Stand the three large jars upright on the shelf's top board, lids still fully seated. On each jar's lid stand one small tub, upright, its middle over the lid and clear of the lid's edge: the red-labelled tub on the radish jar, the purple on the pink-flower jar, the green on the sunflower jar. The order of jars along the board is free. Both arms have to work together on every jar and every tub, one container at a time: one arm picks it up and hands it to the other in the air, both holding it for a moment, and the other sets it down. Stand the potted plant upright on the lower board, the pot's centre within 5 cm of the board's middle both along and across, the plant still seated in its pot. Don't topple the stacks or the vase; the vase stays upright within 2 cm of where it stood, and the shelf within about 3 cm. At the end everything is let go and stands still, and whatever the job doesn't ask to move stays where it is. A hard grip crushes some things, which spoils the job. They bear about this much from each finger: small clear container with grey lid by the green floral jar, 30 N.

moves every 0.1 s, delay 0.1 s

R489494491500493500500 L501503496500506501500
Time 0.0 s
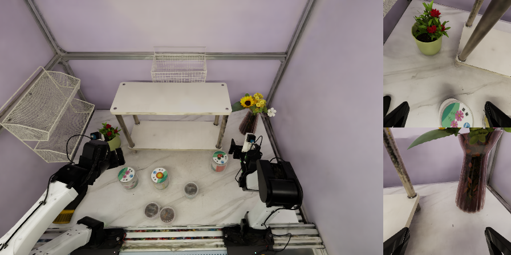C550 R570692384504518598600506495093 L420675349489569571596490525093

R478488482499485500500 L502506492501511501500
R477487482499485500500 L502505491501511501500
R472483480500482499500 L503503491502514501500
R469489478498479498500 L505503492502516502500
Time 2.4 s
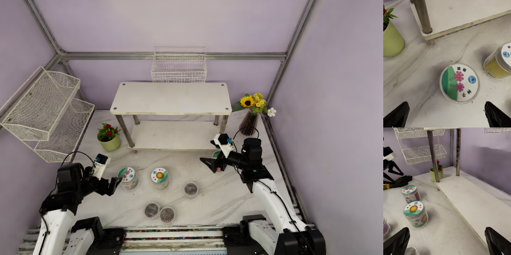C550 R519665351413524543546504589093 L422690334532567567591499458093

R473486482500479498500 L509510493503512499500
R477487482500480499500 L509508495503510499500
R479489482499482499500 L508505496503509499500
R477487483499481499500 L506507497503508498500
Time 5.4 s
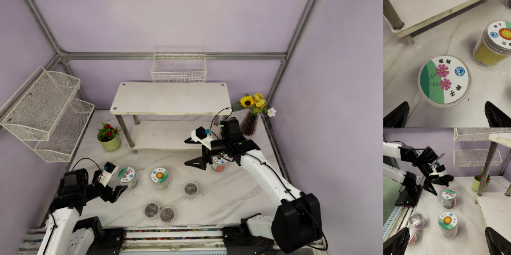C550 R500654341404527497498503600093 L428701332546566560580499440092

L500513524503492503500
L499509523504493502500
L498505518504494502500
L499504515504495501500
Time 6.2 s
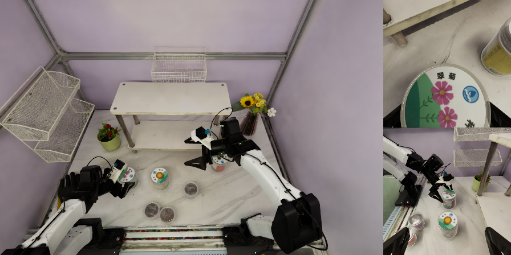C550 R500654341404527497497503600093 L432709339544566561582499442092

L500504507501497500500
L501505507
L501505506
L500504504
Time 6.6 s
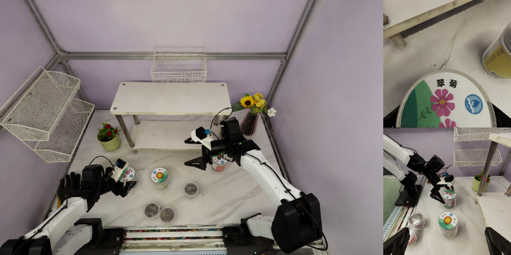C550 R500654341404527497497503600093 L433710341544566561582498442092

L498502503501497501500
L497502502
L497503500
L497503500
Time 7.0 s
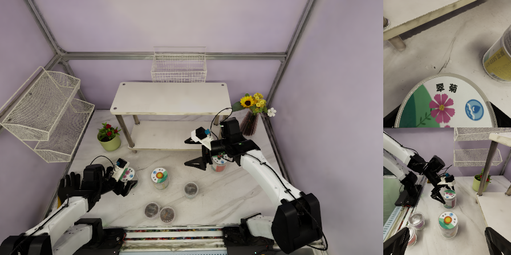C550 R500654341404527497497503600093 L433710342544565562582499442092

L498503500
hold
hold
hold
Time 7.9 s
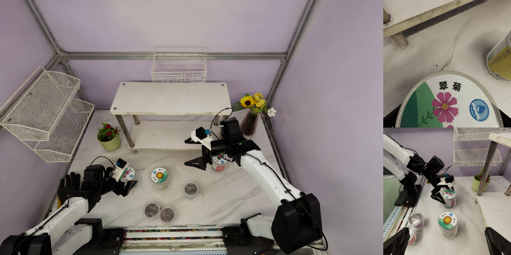C550 R500654341404527497498502600093 L432711342542566562583499444092

L500500499500501500492
L501500499500501500492
L501500499500501500492
L501500499500501500492
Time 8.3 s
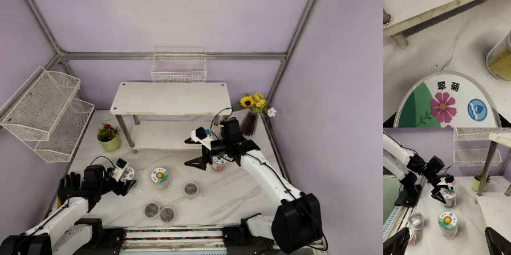C550 R500654341404527497498502600093 L432711342542566562583499444082

L500500499500501500495
L501500499500501500495
L498479492500502500506
L495458485
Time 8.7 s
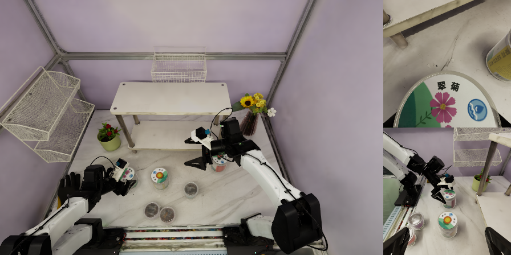C550 R500654341404527497498502600093 L433711341542566562583500444082

L508440486500508499500
L523432492500515499500
L538440493497521499500
L545449492494523499500
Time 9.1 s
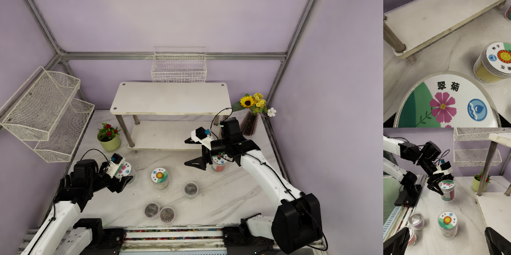C550 R500654341404527497498502600093 L435692340547563562578504438082

L547451495495523499500
L547447498497523499500
L548447500499524499500
L550446500500524498500
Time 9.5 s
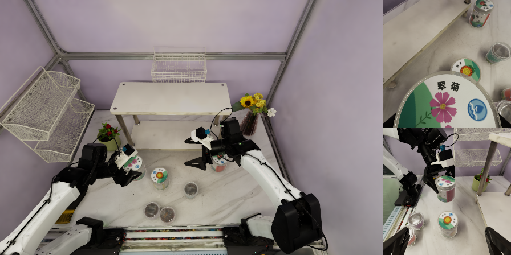C550 R500654341404527497498502600093 L450678339560567544559499419082

L551451500500525498500
L551456499500525498500
L548463499500524498500
L542469498500522498500
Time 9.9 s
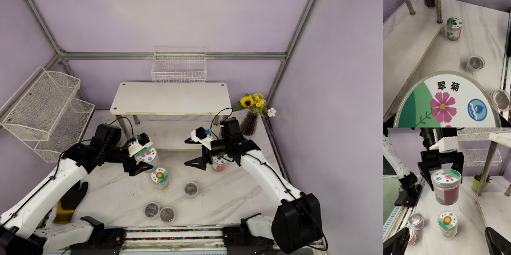C550 R500654341404527497498502600093 L467664341570567527536499407082

L534474497500518498500
L522482497500513498500
L519483496500511498500
L517484497500510498500
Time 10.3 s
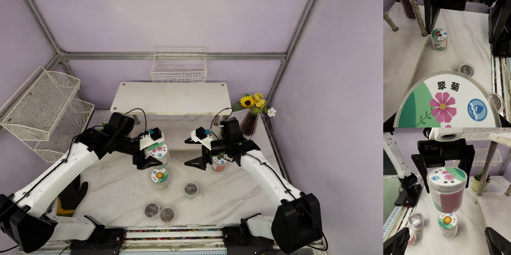C550 R500654341404527497498502600093 L476659341573567514520499402082

L519483499500510498500
L518484499500509497500
L515486498500507497500
L513487498500507498500
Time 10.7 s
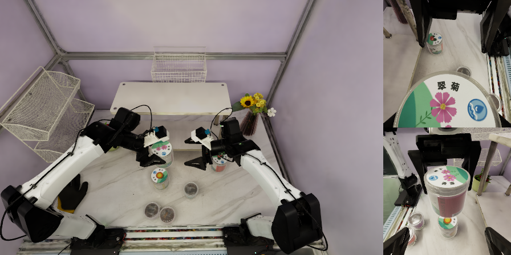C550 R500654341404527497498502600093 L481656341573567508512499401082

L512486498500506498500
L513486500500506497500
L513487499500506497500
L510489499500505497500
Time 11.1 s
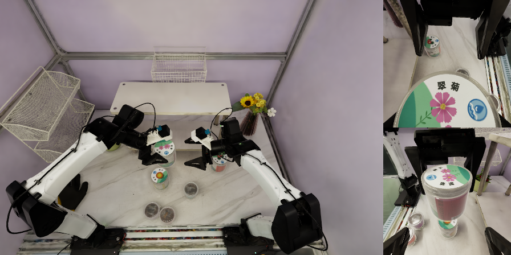C550 R500654341404527497498502600093 L483654341574567505507499400082

L508490499500504497500
L506491498500503497500
L506491499500502497500
L506491499500502497500
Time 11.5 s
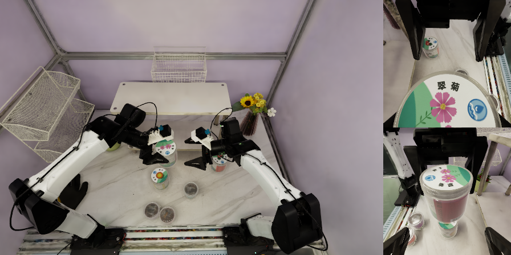C550 R500654341404527497498502600093 L484654341574567503505499400082

L506491500500502497500
L505492500
L503495500
L501498499
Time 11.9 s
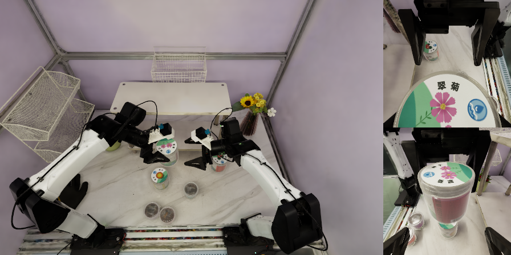C550 R500654341404527497498502600093 L486652341575566502504499400082

hold
hold
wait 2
R485502500
R474504499
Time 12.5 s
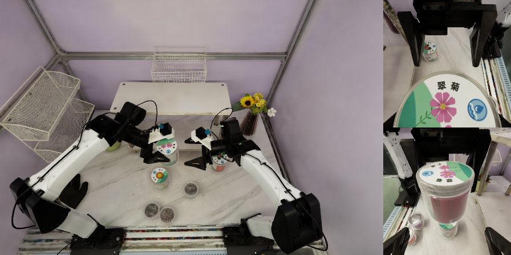C550 R499654341404527497497502600093 L486652341576565502503499400082

R469505499
R473505505
R477506510499504501500
R480508511498504500500
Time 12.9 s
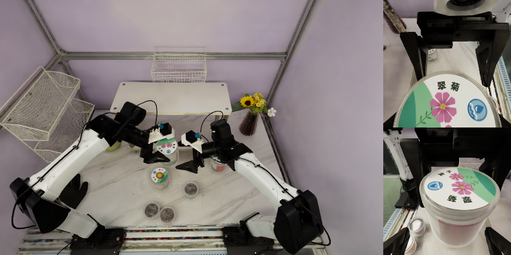C550 R491655338404527494494501600093 L486652341576565502503499400082

R486507510498504500500
R488505509499503500500
R489505508
R489506507
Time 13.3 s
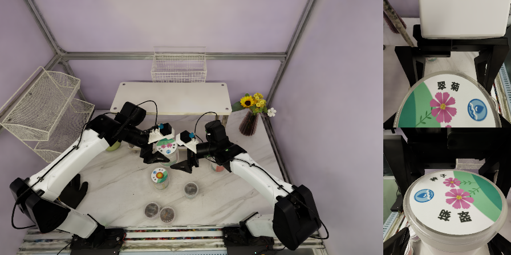C550 R486656339404527496496501600093 L486652341575566501503498400082

R489507507
R489507506
R489507506
R492506506
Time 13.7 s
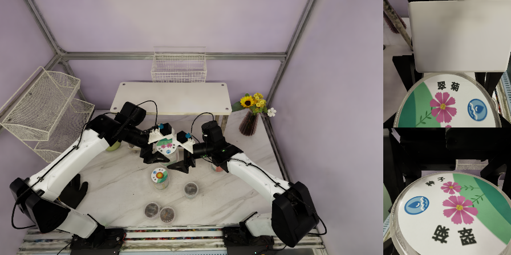C550 R483657339404527496496501600093 L486652341575566501503498400082

R495505506
R497505506
R497505505
R497505505
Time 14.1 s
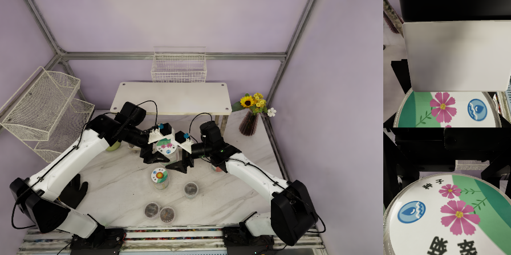C550 R482657339404527496496501600093 L486652341575566501503498400082

R498505505
R498505504
R499502503
hold
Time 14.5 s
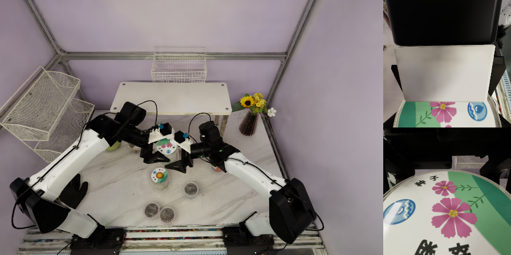C550 R482659340404527497497502600093 L486652341576565502503499400082

hold
hold
R500500500500500500495
R500500500500500500495
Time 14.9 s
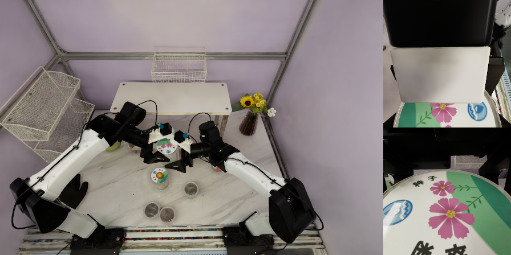C550 R482659340404527497498502600092 L486652341576565502503499400082

R500500500500500500492
R500500500500500500492
R500500500500500500492
R500500500500500500492
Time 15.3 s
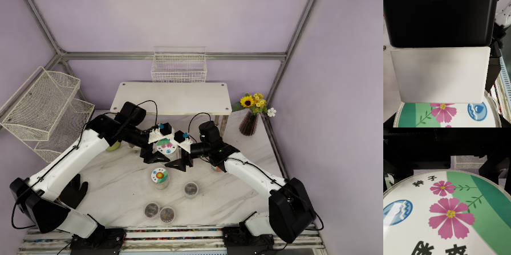C550 R482659340404527497498502600083 L486652341576565502503499400082

R500500500500500500495
R500500500500500500495
R500500500500500500506
hold
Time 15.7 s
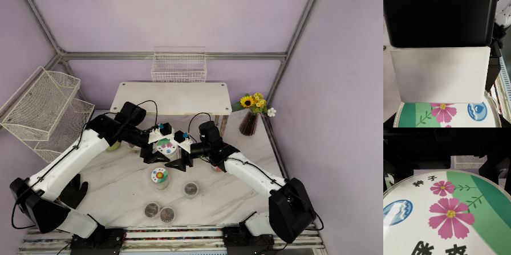C550 R482659340404527497498502600083 L486652341576565502503499400082

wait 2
R501500500 L499500500500500500514
L498500500500500500510
R509497500 L483498500500500500507
R516494500 L468497499
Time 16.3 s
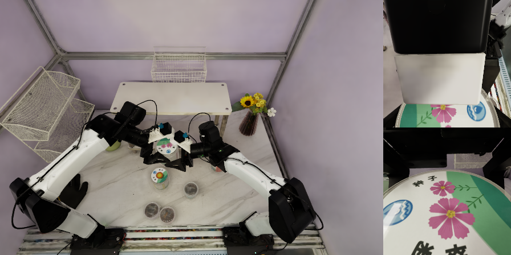C550 R482659340404528497498502600083 L486651341576565502503500400091

R520492499 L458495496
R520476504501504501500 L457502489498496501500
R516461507503508502500 L461510483499494500500
R511453509504509503500 L468517479498493500500
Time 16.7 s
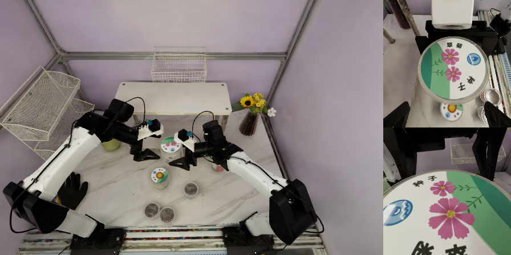C550 R486659342405530501503507600083 L473651343575565507509501400091

R507445516505513503500 L477527483497490500500
R506445521503516502500 L486531490498488500500
R505447523502518501500 L490535493498485500500
R505447523501520501500 L491534497499483501500
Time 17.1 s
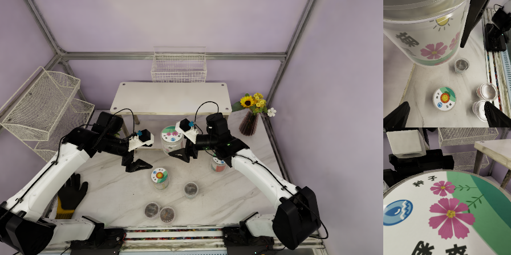C550 R487647347405529512514503599083 L468658338575565512516499401091

R504448522501520501500 L492533499500482501500
R504450522501520501500 L493533500500482501500
R503451522500520501500 L493534501500481501500
R503454525500520500500 L492533501500480501500
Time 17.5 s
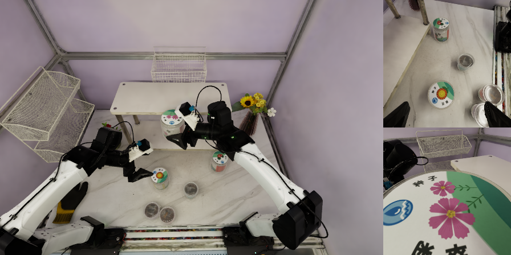C550 R487630355409527532534502594083 L466669335572565523532498405091

R503458525499520500500 L492532502501480501500
R500461529499522500500 L491533502501480501500
R498464532499523500500 L490534503501479501500
R498470529500521500500 L490530504501481501500
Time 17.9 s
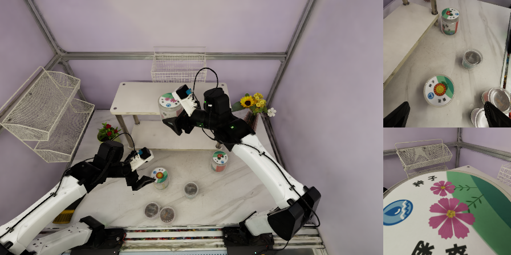C550 R486620363416528546549502587083 L465678333568566532544498410091

R495481533500521500500 L490528504501481501500
R491490536501521500500 L491526505502482500500
R487493539502520501500 L490528503501482501500
R484496540502519501500 L489527503501482501500
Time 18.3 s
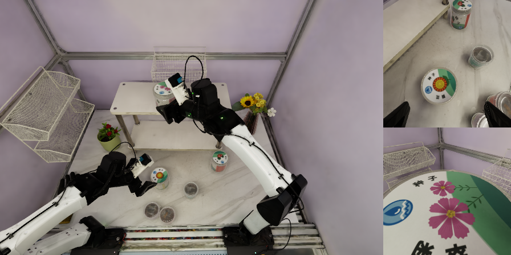C550 R480618374427532561565502576083 L464687331563566542557498418091

R485495540504519502500 L489525504501483501500
R486490538505518504500 L489523504502484500500
R491485528506514505500 L490519504501486500500
R493483524507511506500 L491515504502488501500
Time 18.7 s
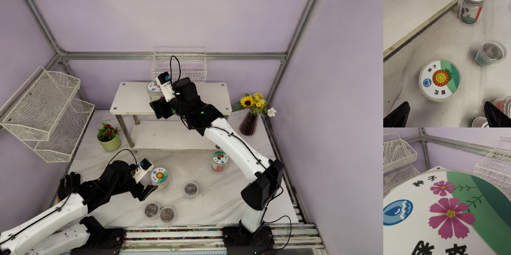C550 R473625384437536569574501567083 L463693331558566547564499423091

R495480520507508506500 L492511504502490501500
R494479518508506506500 L491512503502491501500
R493480516508504506500 L490513502501492501500
R493482513507503506500 L490513502500492501500
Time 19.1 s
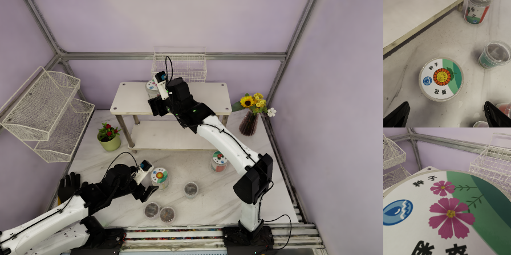C550 R471628390443536573579501561083 L463695331556565551568499427091

R494480511507503506500 L492511502500493501500
R495477510507503506500 L492511501501494502500
R495476509507502506500 L492512500501495502500
R495476509508502506500 L491513500500495502500
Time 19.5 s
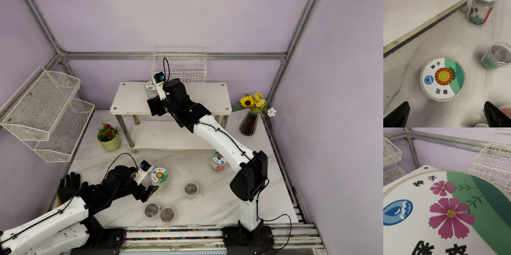C550 R469630393444536574580501560083 L463695331555565553571498429091

R495478509507502506500 L491512500500495502500
R496478507507502505500 L492510500500495502500
R497477505507502505500 L492510500500495502500
R498477503506502505500 L492510500500496502500
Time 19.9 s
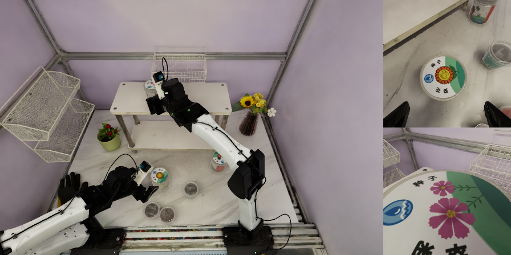C550 R468631394444535575580500559083 L463696331554565554571498430091

R499477502506501505500 L492510501501496502500
R499477503506501505500 L493508500500497502500
R499477503506501505500 L495504501
R499479503506501505500 L498500501
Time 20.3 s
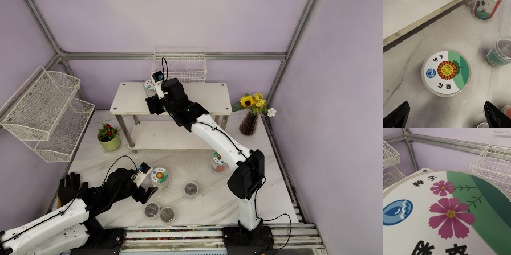C550 R468630395444534576581501559083 L461699331551566555573499432091

R500484501504501503500
R500492500
R500497499
hold
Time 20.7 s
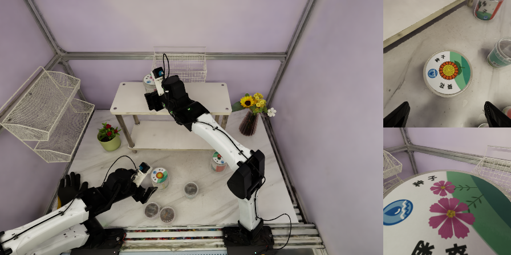C550 R468624395444528578581501558083 L461699331551566556574500433091

R500503500
R500503500
R500503500
R500503500
R500503500
R500503500
R500503500
R501502500
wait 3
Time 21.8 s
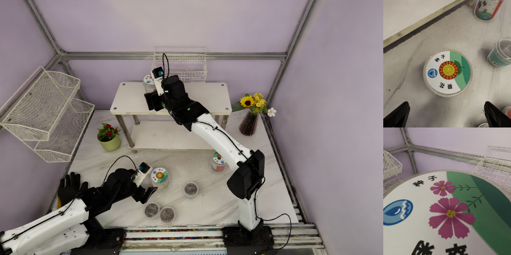C550 R468625395444529578581501558083 L461699331551566555574500433091

hold
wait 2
R500503500 L509509508
R500507500 L516516515
R500509500 L519517519
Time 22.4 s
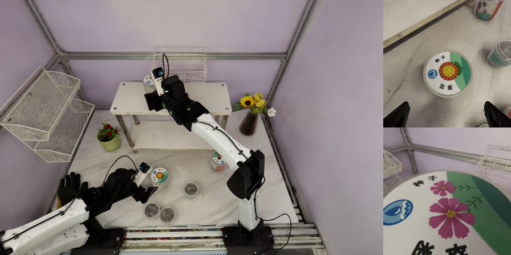C550 R468625395444529578581501558083 L462699332551566555574500432091

R500511500 L519515519
R501507499 L518505518505499496500
R501502499503500502500 L518499519506499495500
R502497498503500503500 L513498514505499496500
